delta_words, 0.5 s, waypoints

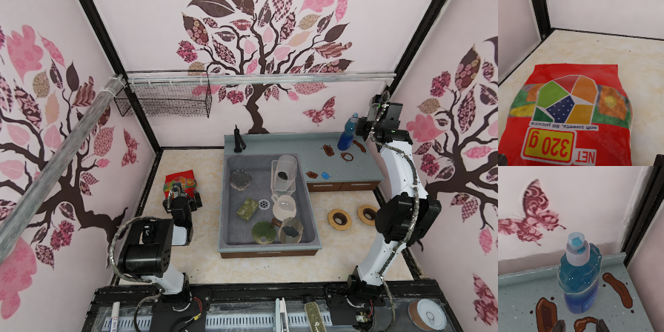R 459 552 681, 15 48 87, 99 0 -17, 21. L -301 799 505, -30 32 90, 95 4 30, 95. Camera 885, -1 77 64, 100 1 0

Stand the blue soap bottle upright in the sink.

R right 15 down 51 away 109 tipaway 6 tipright 1 open 46 L right 0
